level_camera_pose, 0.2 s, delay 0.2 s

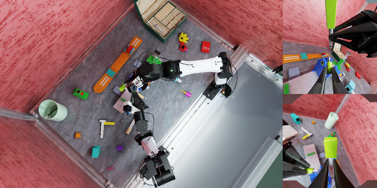R -67 1056 274, -83 54 -13, -43 -48 76, 10. L -32 1128 233, -21 -5 98, 85 -51 15, 11. Camera 1323, 0 98 20, 100 0 0
R483764318417554487457452576010 L492782308479495598585449515011

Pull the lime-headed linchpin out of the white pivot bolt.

R483762319416552487458450576000 L492781308480493598585449513000
